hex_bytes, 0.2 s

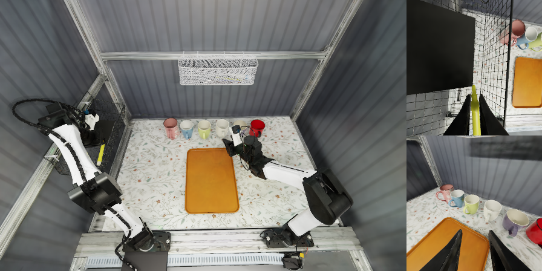R 122 700 543, -46 29 84, 87 0 49, 42. L -436 594 449, 6 90 43, 99 -12 11, 12. Camera 901, -1 78 63, 100 1 0

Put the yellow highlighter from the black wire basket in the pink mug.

8008008008008008008A89CE8566DA8059F17FFFFF
